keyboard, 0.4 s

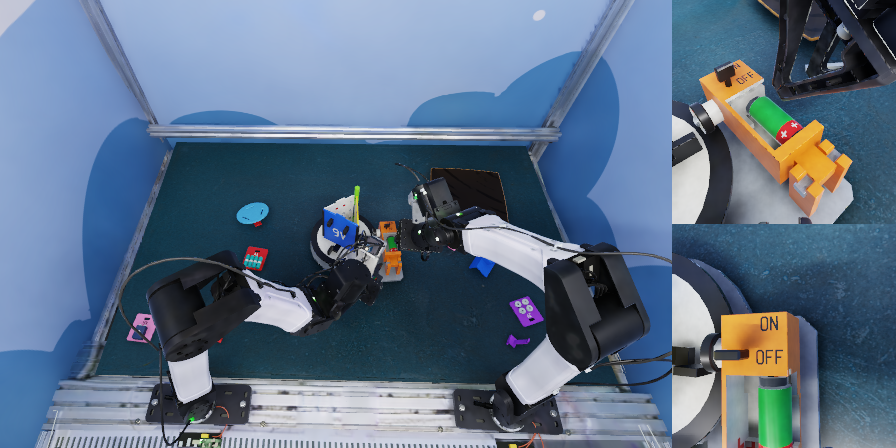R 159 757 476, -29 86 43, 95 30 6, 26. L 88 763 409, 54 44 71, 80 0 -61, 9. Camera 847, 0 82 57, 100 0 0

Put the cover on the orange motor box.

R> d1 r1 x1
